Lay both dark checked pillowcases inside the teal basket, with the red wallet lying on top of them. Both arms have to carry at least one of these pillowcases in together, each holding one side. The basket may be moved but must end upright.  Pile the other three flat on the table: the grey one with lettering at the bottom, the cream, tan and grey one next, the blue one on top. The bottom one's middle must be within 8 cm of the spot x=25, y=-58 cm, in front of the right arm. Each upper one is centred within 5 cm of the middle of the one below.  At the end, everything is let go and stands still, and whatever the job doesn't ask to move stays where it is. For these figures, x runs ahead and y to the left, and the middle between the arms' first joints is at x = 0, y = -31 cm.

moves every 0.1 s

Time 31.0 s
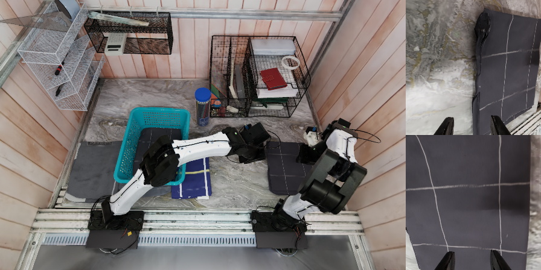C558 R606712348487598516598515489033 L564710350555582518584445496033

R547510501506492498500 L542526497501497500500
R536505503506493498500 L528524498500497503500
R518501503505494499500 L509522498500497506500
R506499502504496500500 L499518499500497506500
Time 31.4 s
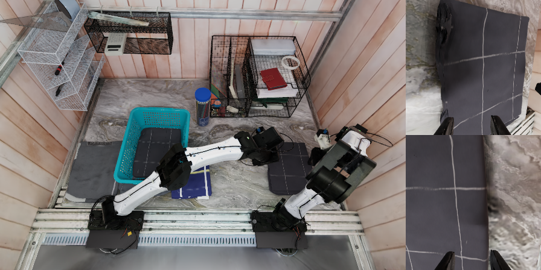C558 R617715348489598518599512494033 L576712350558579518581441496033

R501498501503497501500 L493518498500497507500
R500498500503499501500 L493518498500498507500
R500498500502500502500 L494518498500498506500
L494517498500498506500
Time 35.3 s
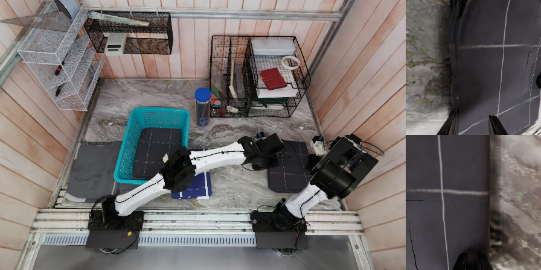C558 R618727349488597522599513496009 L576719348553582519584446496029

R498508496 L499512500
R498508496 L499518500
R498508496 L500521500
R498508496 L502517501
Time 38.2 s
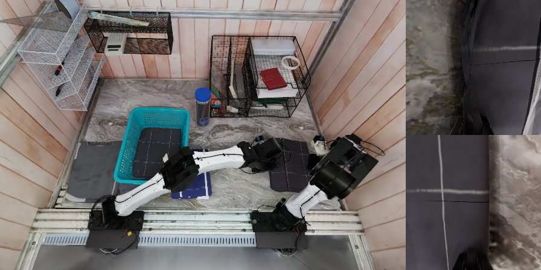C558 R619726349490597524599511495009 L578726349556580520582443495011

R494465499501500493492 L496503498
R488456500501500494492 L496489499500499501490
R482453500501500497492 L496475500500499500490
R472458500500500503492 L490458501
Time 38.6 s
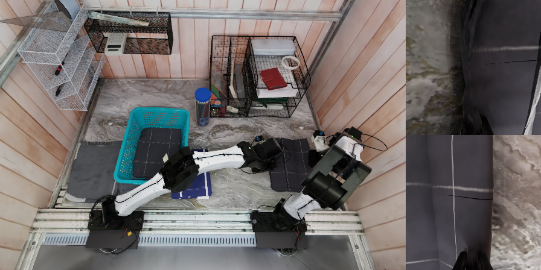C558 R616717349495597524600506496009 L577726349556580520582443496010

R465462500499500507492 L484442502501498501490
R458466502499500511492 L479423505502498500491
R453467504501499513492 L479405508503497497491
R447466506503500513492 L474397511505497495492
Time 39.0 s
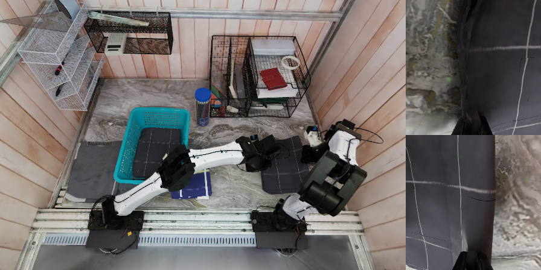C558 R603709349486597519599515498009 L568722347544589516590456500009

R442464507504500513492 L470394512506497493492
R436463507505501510492 L459398513507498493492
R433463508505502508492 L450408513508499494492
R431462510505504506492 L444422514508500495492
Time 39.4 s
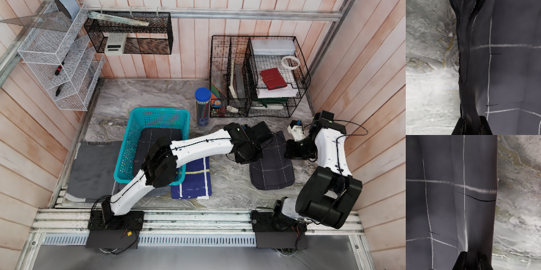C558 R583701350478596519597522504009 L552705348538591516592461503009

R432462512505506505492 L444430515508501496492
R434468511501508504492 L445434516509502496492
R436475508498509503492 L445435516509503495492
R439476508498510502492 L443436515509503496492
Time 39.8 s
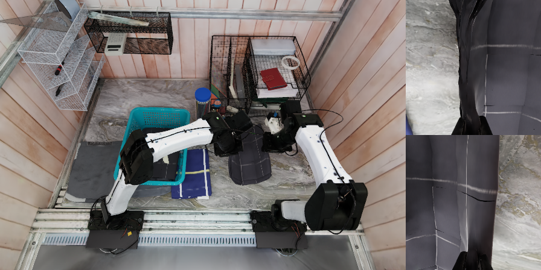C558 R560693353474595518596526506009 L531698351529594515595470504009

R440475508499510500492 L442436514509503496492
R441472510500510500492 L441437515510503496492
R440470510501509500492 L439441515510503497492
R441471510501509500492 L438444515510503497492
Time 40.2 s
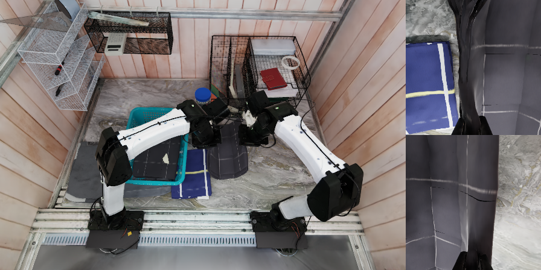C558 R537687356473595517596527504009 L510689354523596515597476503009

R440473509501509499492 L438447513510503497492
R440476508502508499492 L436451512511504496492
R440478508502508499492 L435455511511504495492
R441482508502507499492 L434460511511504494492
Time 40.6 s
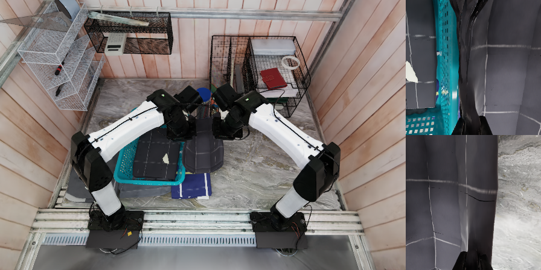C558 R515681359474595517596526503009 L487683357519597514598481505009

R441484509502507499492 L436463512512504494492
R442489509502506499492 L437469512512505494492
R443491508502505499492 L437474511512506495492
R445495508503505498492 L438478511512507496492
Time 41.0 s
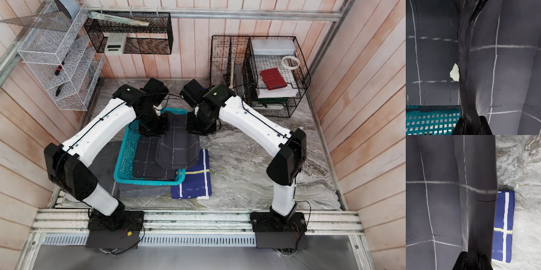C558 R493680362474595517596526501009 L464681360518597514598481507009

R447496507503505498492 L440481511512507497492
R454506507503504497492 L448490511513508497492
R461515506503504497492 L455500510513508498492
R472529505503504495492 L466513511513508498492
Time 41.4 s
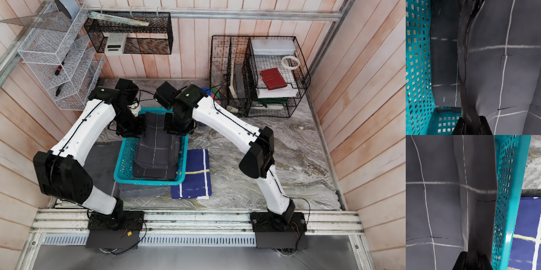C558 R477683364475595516597526500009 L446685361517598511598482508009

R477537507504504496492 L475521514515508497492
R482540509505504497492 L484527517516507497492
R483542513507504499492 L489529521517506497492
R488536515508504501492 L495522524518506498492
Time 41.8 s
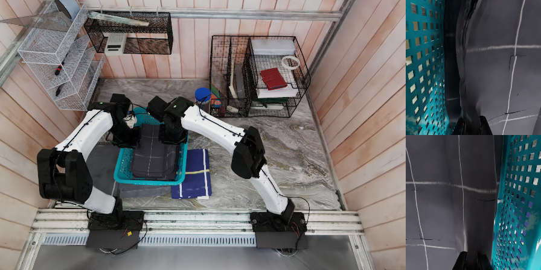C558 R472700362482598512598519499009 L438704359518598507598482506009

R491529517509503503492 L497517525518505499492
R494519517510503503492 L498506525517504499492
R494509517510502503492 L497498524516503500492
R491496516509502504492 L498490524515503500492
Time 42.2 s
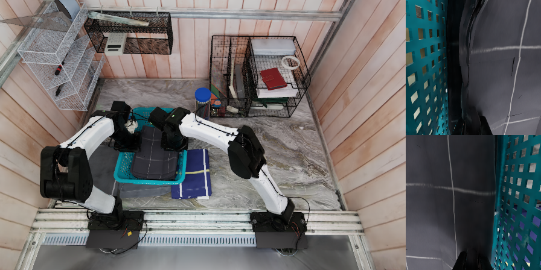C558 R474711362486598513599514498009 L436711360518598509598481504009

R489490515508501506492 L500486522514503500492
R489488513508501505492 L500485520514503499492
R490489512508501505492 L500485519513502499492
R490489512507501505492 L500485518513502499492
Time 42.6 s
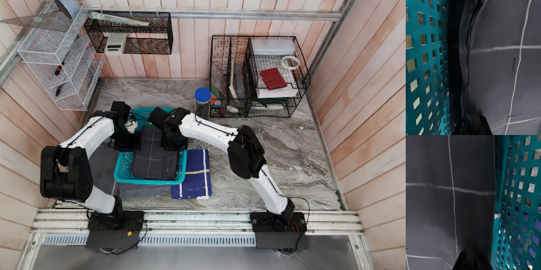C558 R473711363485598514599515498009 L436712361518598511598482503009

R491489513507501505492 L501484518513502499492
R491489511506501505492 L501485515511502499492
R492490508505501504492 L501487511509501499492
R496492504503500502492 L501491507506501499492
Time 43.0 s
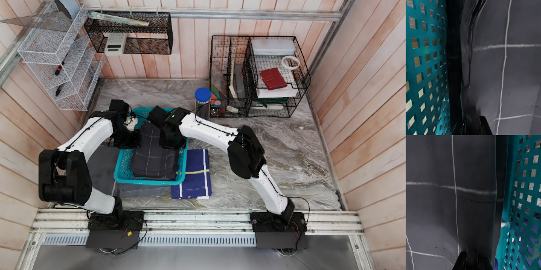C558 R471710365482596519598519498009 L437709364519597518598481499009

R500493502 L501495504
R502494500 L500498502
R503494500 L500499501
R503495499
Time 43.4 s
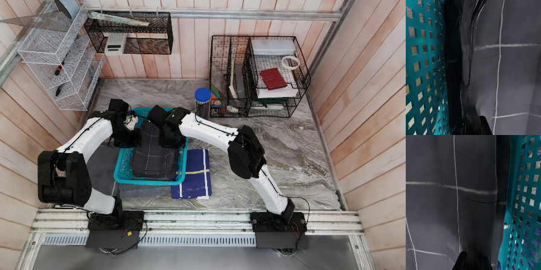C558 R470709366481596520598520498009 L437708364520596520598480498009

R503496499
R504498498
R504499498
R503499498
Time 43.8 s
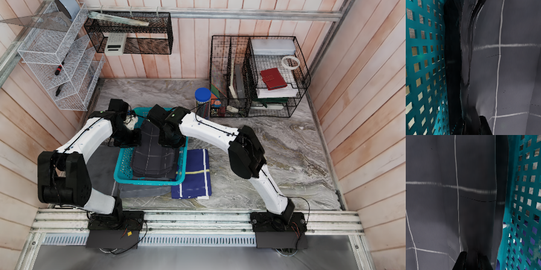C558 R471709366482596521598519498009 L437708364520596520598480498009

R502499498
R502500498
hold
hold
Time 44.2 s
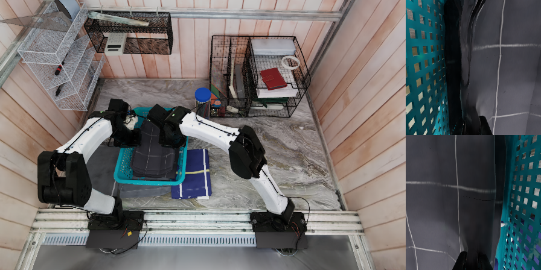C558 R471708366482596521598519498009 L437708364520596520598480498009

R500502498
R500502498
R500503499
R500503499
R500502499499500500514 L499500500499499501514
R500503499499500500512 L500500500499499500512
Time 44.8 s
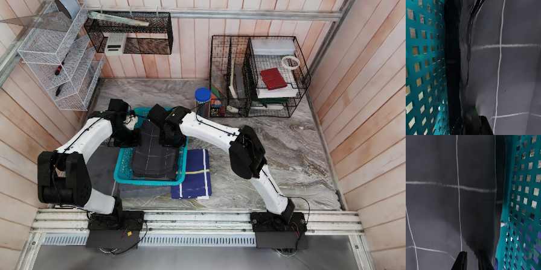C558 R471708366482596521598519498015 L437708364520596520598480498015

R500503499499500500509 L499500500499500500510
R500502498
R500502498 L500499502
R500502499 L500499502
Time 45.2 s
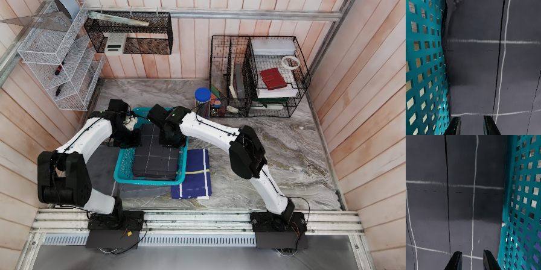C558 R471708366482596521598519498020 L437708364520596519598480499020

R500494499 L500489504502500500500
R500487499 L500479506503500500500
R502468499500500500505 L499461506504500500505
R503452500500500501505 L497448504505500500505
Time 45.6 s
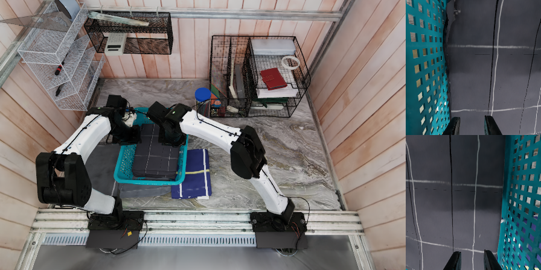C558 R471702366481596521598520498022 L437701366520596522598480499023

R519440501503498501508 L485445500508499499514
R536438500505497500506 L474449495509499498512
R558451501506496497510 L462469489508499497520
R568458506509495496508 L458485488508501496515
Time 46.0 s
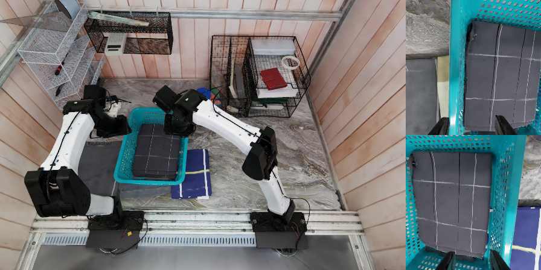C558 R481683366477594526597524501034 L426686366520592533597478503045

R571471509510494495511 L467497491506503495514
R566479513511492494508 L479504495505505495507
R560483516512491494511 L495506497502507496500
R558483519513491495507 L503506499501507497500
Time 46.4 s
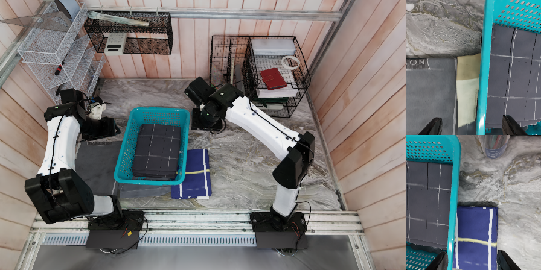C558 R505675367480593532598519506048 L417686365523590537597474503055

R557483523512491495510 L505505501501506498500
R556484528512491495507 L504506500500504498500
R553487534510491495509 L503506500499503499500
R551492536508491495506 L502506500
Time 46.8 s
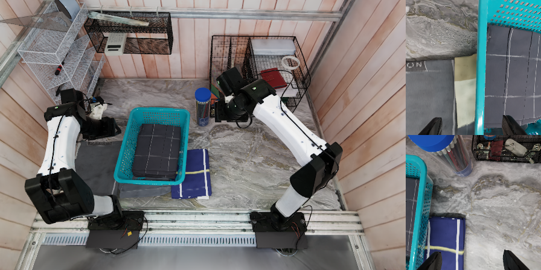C558 R523669374482590540598515510058 L418685365524589538596474501055

R549496538506490495508 L502506500
R548498538504489496506 L502506500
R548495537505488497509 L502504500
R547490538506488498506 L501502501
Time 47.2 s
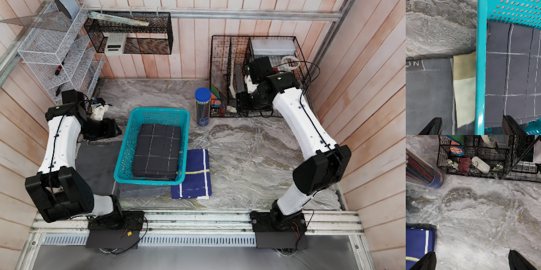C558 R547668385486589543599509512070 L418687364525590536596473499055

R546487540507488498508
R546487541507487498506
R547490539505487498509
R547492538504488498506
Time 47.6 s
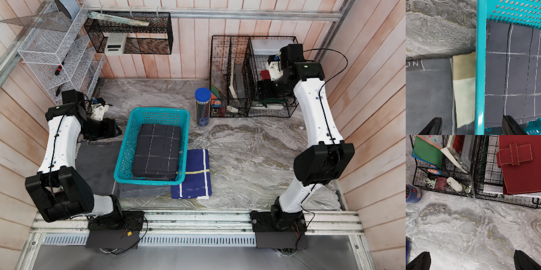C558 R566661397487586550598505517080 L418687365526590536596473499055

R540495540504488499507
R534498542504488499500
R517505547503488499500
R504511552503488500500
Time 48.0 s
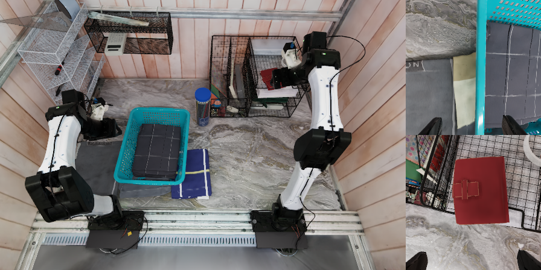C558 R580658411486583555597501522085 L418687365525590536596473499055

R495515544502490500500
R490516534501492501500
R491512519499494501500
R491507511500495501500
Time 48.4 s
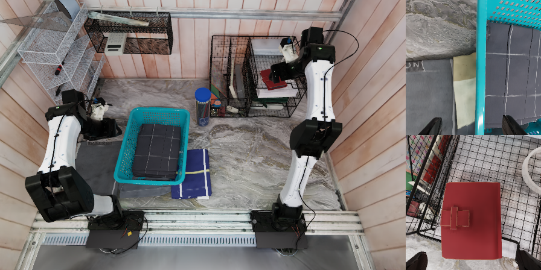C558 R581661420485582556596499527085 L418687365525590536596473499055

R491506506499496502500
R491509505499496502500
R491509505499496502500
R491509505499496502500
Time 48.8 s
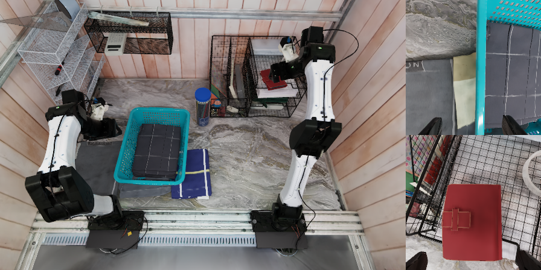C558 R580660420484581556596500528085 L418687365525590536596473499055

R492509505499497501500
R495508505
R498507505
R500504503
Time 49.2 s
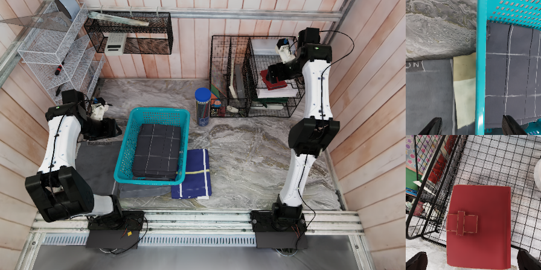C558 R578663421482582554595501530085 L418687365525590536596473499055

R501499502
R501496501
R501496500
R501497500
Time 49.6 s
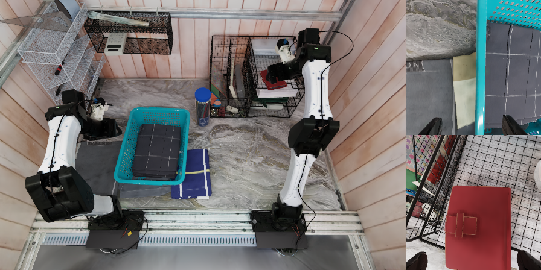C558 R578663422482582554595501530085 L418687365525590536596473499055

R501497500
R501497499
R501497499
R501497499
R501497499
R501497499
R501498499
R501497499
R501497499
R501498499
R501498499
R501502502
R502506505
R502513510500501500500
R502520513
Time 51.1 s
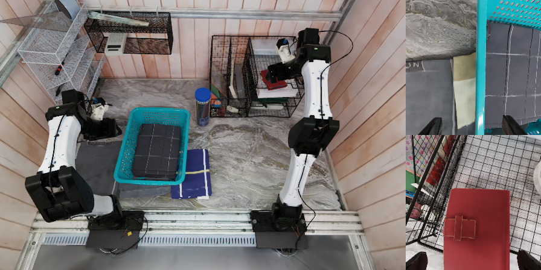C558 R578664423482581555595501530085 L418687365525590536596473499055

R501524514
R501527514
R500526513
R500524513
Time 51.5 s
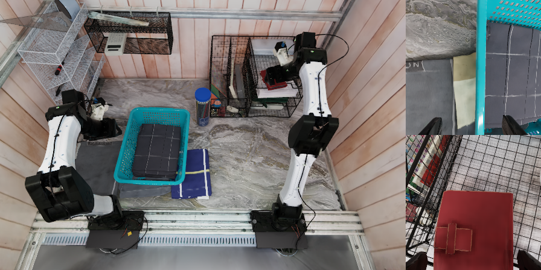C558 R579669425482582555595501530085 L418687365525590536596473499055

R499520511
R499517509
R499515507499502500460
R499513505499502500460
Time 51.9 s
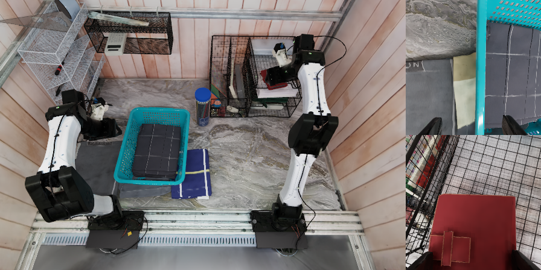C558 R579671427482581556595500530073 L418687365525590536596473499055

R499512504498502500460
R499511503498502500460
R499511502498502500460
R499511502
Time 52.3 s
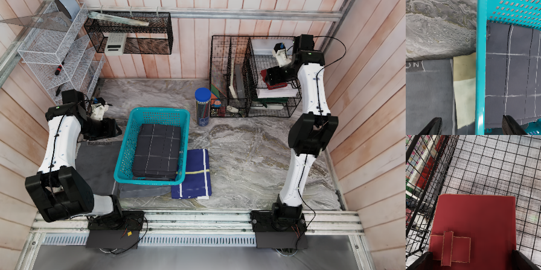C558 R579672428482581556595501530073 L418687365525590536596473499055

R499511502
R498510501
R498509500
R499509500
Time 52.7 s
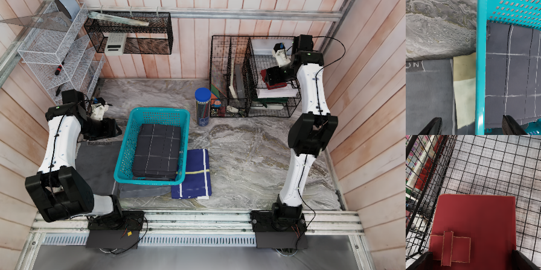C558 R579672428483581557596500529073 L418687365525590536596473499055

R499509500
R499508500
R499508499
R499504498
R500501496
R501483489500499500490
R502466481502499500490
R503461462
R505457445503499500490
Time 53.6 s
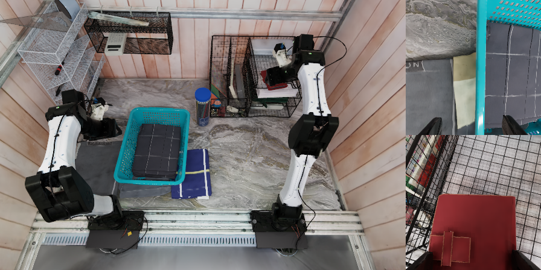C558 R578671423483582554596501528073 L418687365525590536596473499055

R506458429505498499490
R505459426508497499490
R496470437508497499490
R485480452508497500490
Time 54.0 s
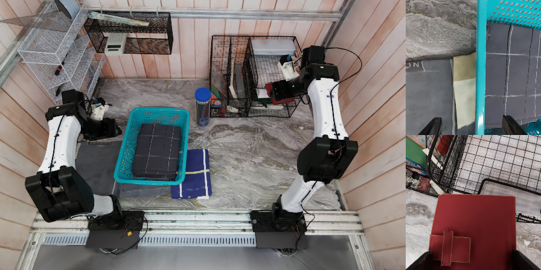C558 R577665399483583553596501529073 L418687365525590536596473499055

R466490470507497501490
R449496480505497501490
R440496485505499501490
R441493488506502501490
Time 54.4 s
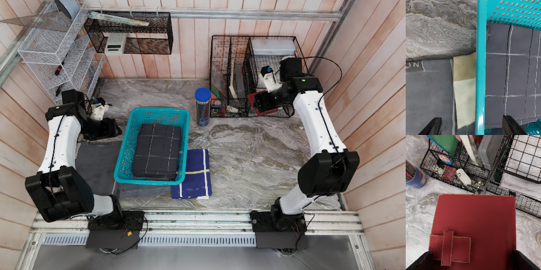C558 R558670390479584550593501536073 L418687365525590536596473499055

R444494488506504501490
R445496490506506502490
R445496490506506502490
R445495491506507502490
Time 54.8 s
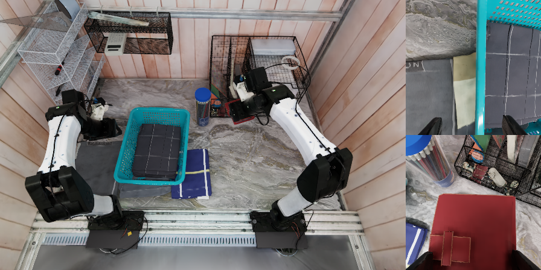C558 R536674384479585549592501539073 L418687365525590536596473499055

R444493491506507502490
R443496493505507502490
R442497493504507502490
R442492495506507503490
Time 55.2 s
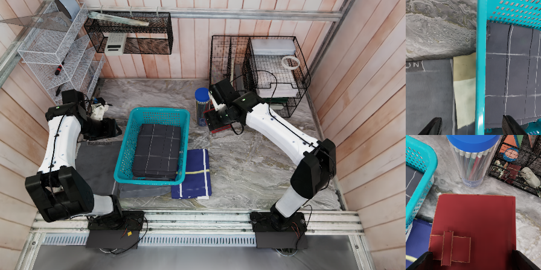C558 R514679378480586548592499540073 L418687365525590536596473499055

R440488496507507504490
R439488497507507505490
R438491498506506504490
R439494499505506504490
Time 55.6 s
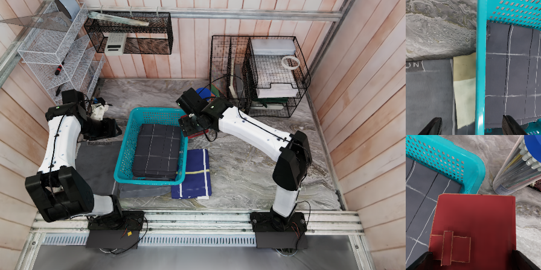C558 R492681374479584550592499540073 L418687365525590536596473499055

R440495499505506503490
R441496498504506502490
R443499497503505501490
R446501496503504501490
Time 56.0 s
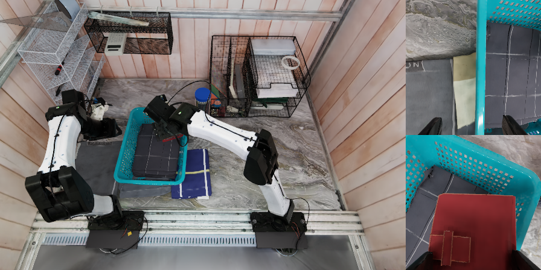C558 R471684372478583552592500539073 L418687365525590536596473499055

R459512497502504500490
R471521499502504499490
R486531503502504499490
R493535507503504500490
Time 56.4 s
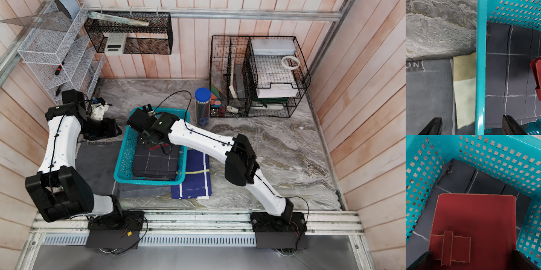C558 R457694369479584551592499539073 L418687365525590536596473499055

R495533509504504502490
R493530510504503503490
R491520511505502505490
R491515511505502505490
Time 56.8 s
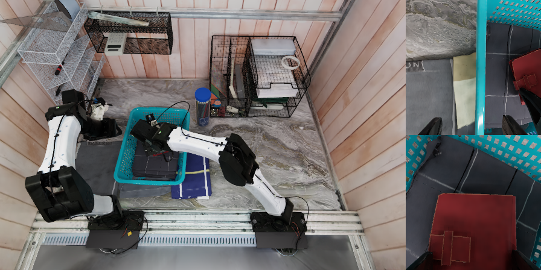C558 R458709369482584550593498537073 L418687365525590536596473499055

R493513510505502504490
R494511510504502503490
R495508509504502503490
R496506508503501502490
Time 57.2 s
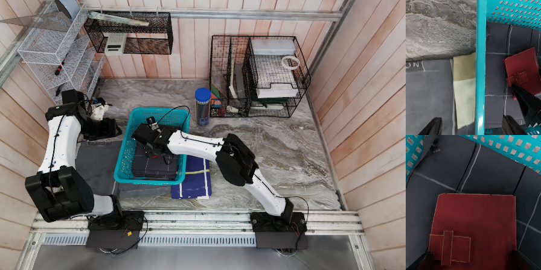C558 R457713370480583552593500537073 L418687365525590536596473499055

R498505507
R499503506
R500503505
R500503505
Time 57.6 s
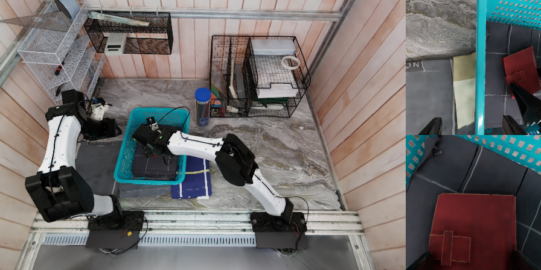C558 R456714370479582553593501536073 L418687365525590536596473499055

R501503505
R501503504
R501502504
R501501503
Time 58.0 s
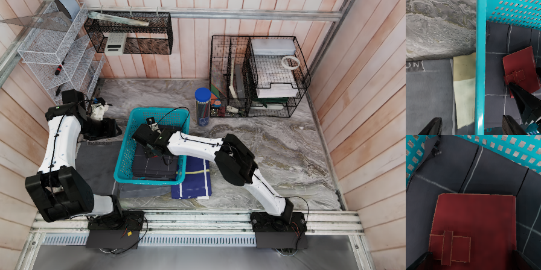C558 R456714370479582553593500536073 L418687365525590536596473499055

R501500502
R501500502
hold
R500500501500500499514
R501500500500500499514 L500499499501500500500
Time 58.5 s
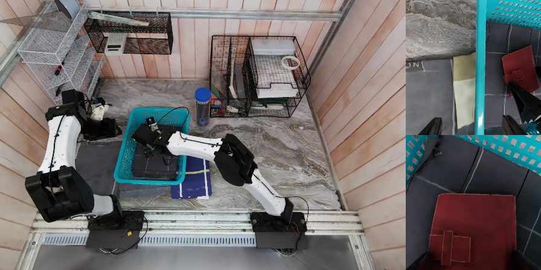C558 R456715371479582554593500536079 L418687365525590536596473499055

R500487500501500501513 L504503499
R500472499501500503500 L508508499502501500500
R500450497501500503500 L513519499502502500500
R501430496502501504500 L518525501503503501500
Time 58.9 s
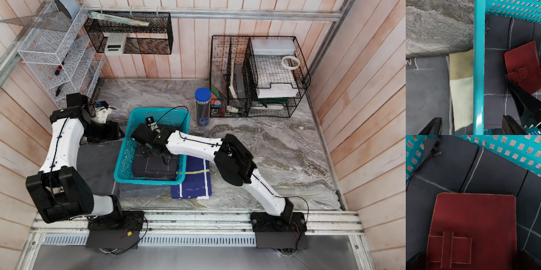C558 R455711371480582554593499536086 L421692363527590534596472498055

R504420494501501505500 L517532503503502501500
R511421491499501504500 L515535506503501501500
R526427483494503507494 L509531508504499501492
R536428478490505513494 L506526510505498502492
